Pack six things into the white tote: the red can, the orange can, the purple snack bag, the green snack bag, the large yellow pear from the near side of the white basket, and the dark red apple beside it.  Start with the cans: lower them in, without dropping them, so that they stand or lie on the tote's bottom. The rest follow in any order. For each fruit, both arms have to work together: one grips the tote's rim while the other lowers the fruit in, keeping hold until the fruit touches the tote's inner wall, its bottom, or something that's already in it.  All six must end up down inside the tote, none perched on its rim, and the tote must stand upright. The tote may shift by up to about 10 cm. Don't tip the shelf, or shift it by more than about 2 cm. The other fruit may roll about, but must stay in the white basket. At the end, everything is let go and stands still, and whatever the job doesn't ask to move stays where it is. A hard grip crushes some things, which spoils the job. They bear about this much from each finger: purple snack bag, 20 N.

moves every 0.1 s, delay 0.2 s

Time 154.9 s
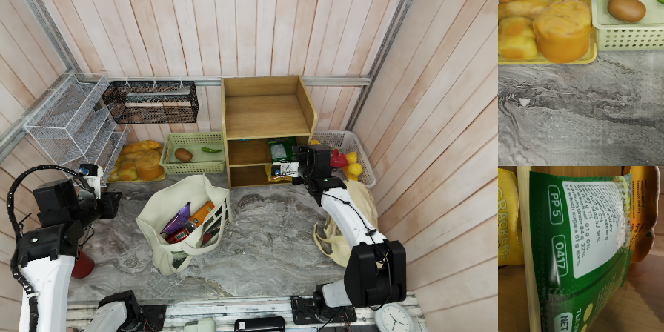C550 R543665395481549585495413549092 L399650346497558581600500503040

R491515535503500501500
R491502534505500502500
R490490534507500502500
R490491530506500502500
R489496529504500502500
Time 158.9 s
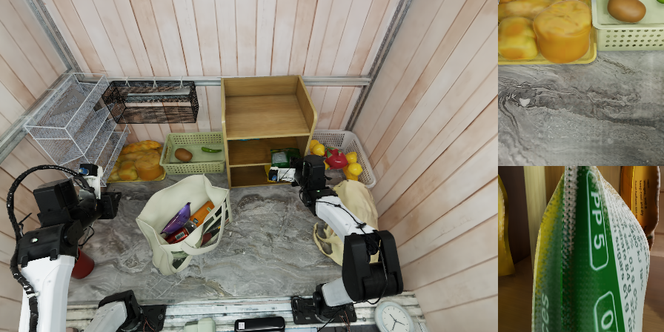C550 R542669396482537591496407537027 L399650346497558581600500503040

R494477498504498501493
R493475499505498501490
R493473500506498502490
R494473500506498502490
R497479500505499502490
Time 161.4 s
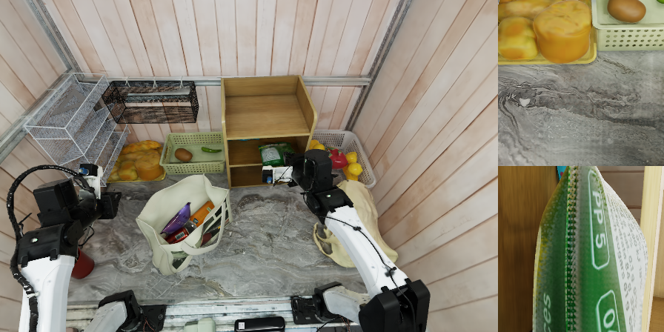C550 R528644378467534588494406534026 L399650346497558581600500503040

R473504483487497496490
R470506485488497496490
R469505487489497496490
R467503488490497496490
R467501489490497497490
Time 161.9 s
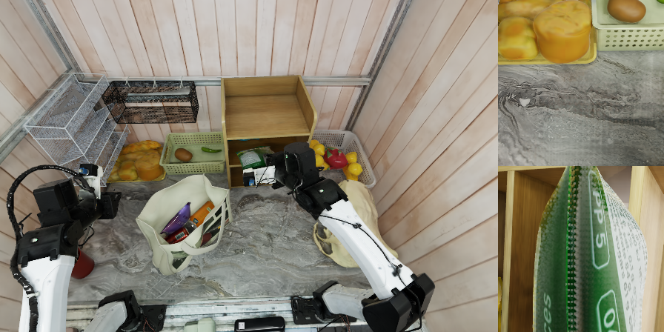C550 R512638370457543579488410543026 L399650346497558581600500503040

R468502490491497497490
R468503490491497496490
R467503490491497496490
R466503491492497496490
R467503491492497496490
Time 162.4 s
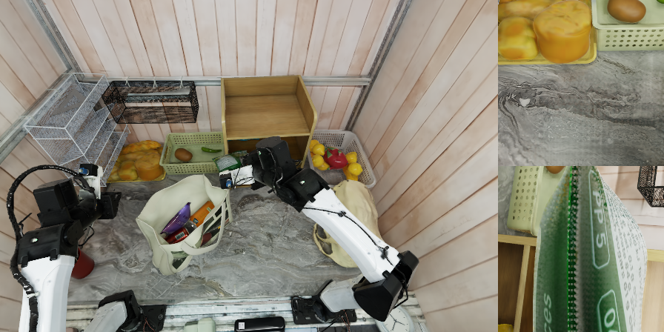C550 R494636365449550570483414548026 L399650346497558581600500503040

R467504490492496495490
R468503490492496495490
R467504488491495495490
R467505486491494494490
R468506485490494493490
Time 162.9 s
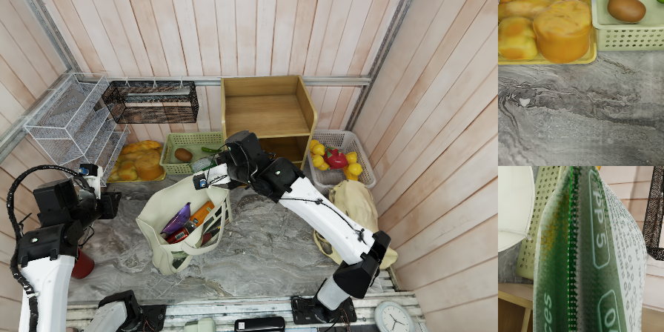C550 R476633361442554561478418552026 L399650346497558581600500503040

R470511479488491491490
R471516473486489489490
R478520472485489488490
R488533469483487484490
R498546468481486481490
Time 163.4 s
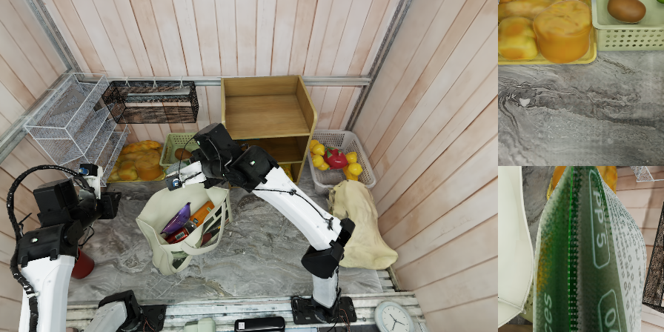C550 R459629356437560550469422555026 L399650346497558581600500503040

R503559474480486479490
R503565480482485479490
R502563486484486481490
R502561492485487483490
R501560496486489484490
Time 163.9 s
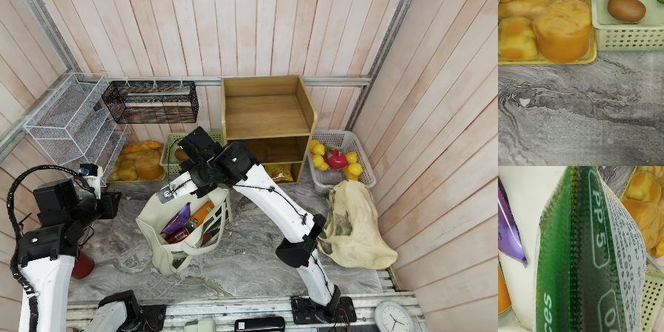C550 R454641348441575529451438561026 L399650346497558581600500503040

R501559500487490484490
R503557500488492485490
R505554497488492486490
R509551494488493486490
R509543494489494488490
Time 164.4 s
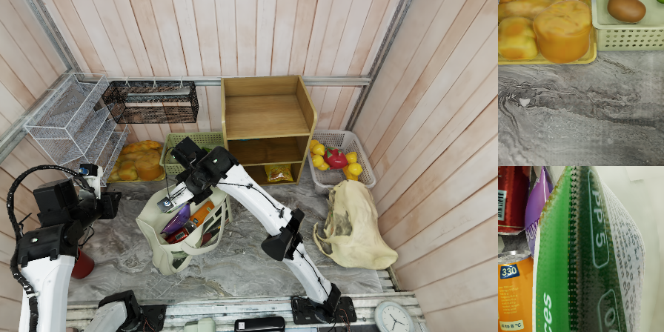C550 R449661349450585514437453562026 L399650346497558581600500503040

R510542494489495487490
R512539493490496488490
R514534492491497488490
R516529491491497489490
R514519493493497492490
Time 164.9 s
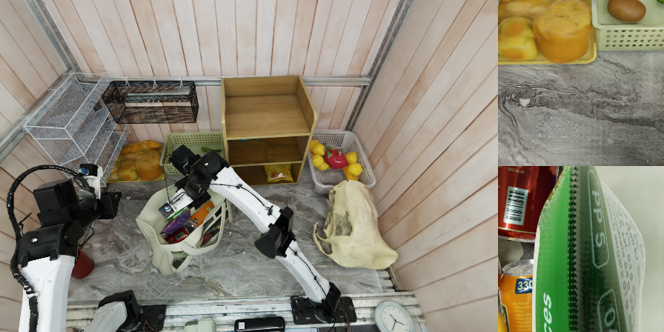C550 R448673350457590506432463563026 L399650346497558581600500503040

R513521493493497492490
R514524493492497491490
R514527493492497490490
R513528493491497490490
R514526493492498490490
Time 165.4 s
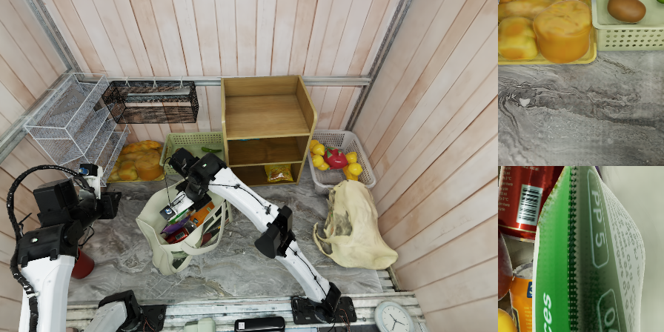C550 R448676350459591504430466563026 L399650346497558581600500503040

R515521492492498491490
R516516492493498492490
R516516492494498492490
R516516493494498492490
R515513493494498493490
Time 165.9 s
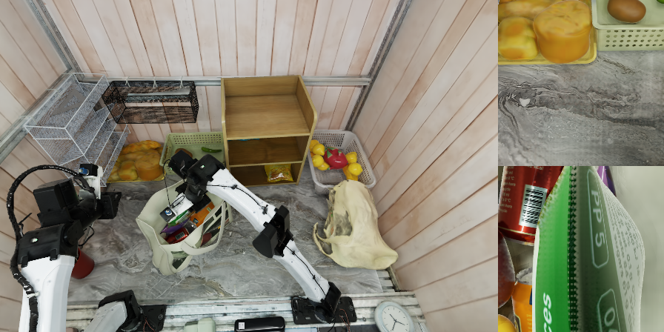C550 R448679350460592502429468563026 L399650346497558581600500503040

R513504495496498495490
R511503494496499496490
R507503494497499497490
R503504495497499498490
R502504496
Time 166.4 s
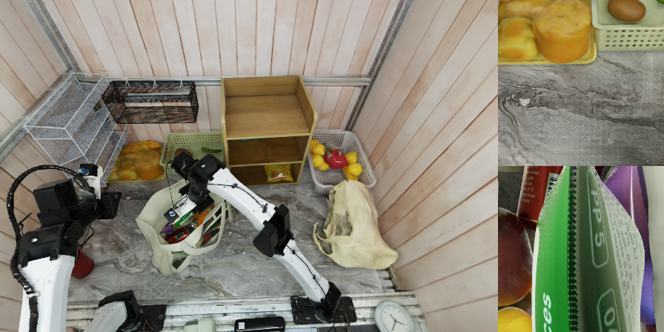C550 R451682349465594498427474563026 L399650346497558581600500503040

R501503498
R499502500
R499502500
R499502500
R499502500
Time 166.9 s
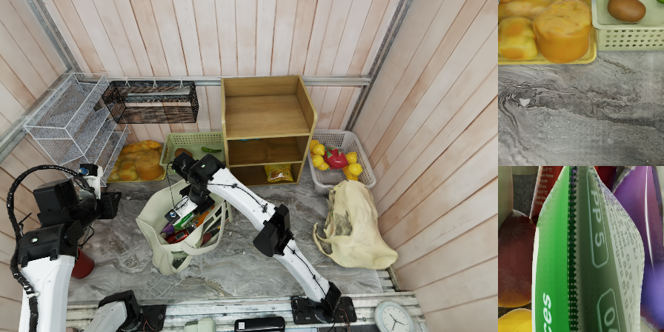C550 R452682348466594496426476563026 L399650346497558581600500503040

R499502500
R499502501
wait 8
R500498500
R500498500501500500517
R500498500501500500517
R500498500501500500510
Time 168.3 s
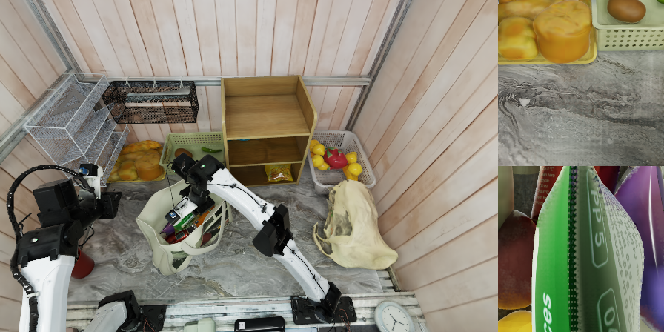C550 R452683348467594496426477563028 L399650346497558581600500503040

hold
hold
hold
R501480500504501504508
R502462500507502507508
R504443498510503511507
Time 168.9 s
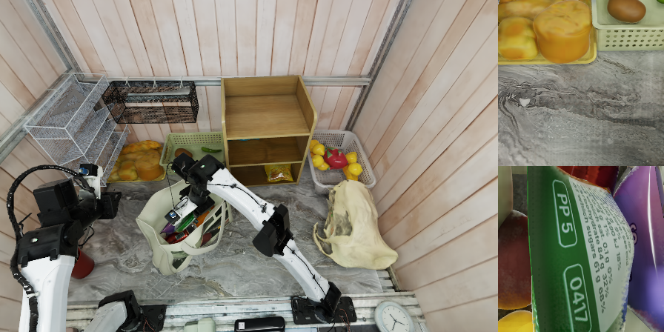C550 R452683348467594496426477563043 L399650346497558581600500503040

R507427497513505513500
R510419497515507515500
R511421496516508515500
R513426497516512514500
R514432500516515514500
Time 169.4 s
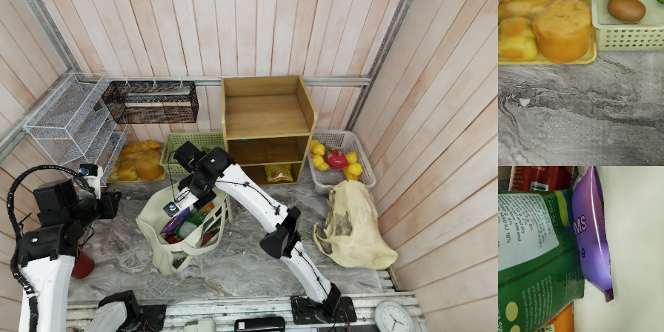C550 R453664348454588507433460562051 L399650346497558581600500503040

R515443507514519514500
R516451512512522514500
R518460516510525515500
R518466517508527516500
R520473516505528516500
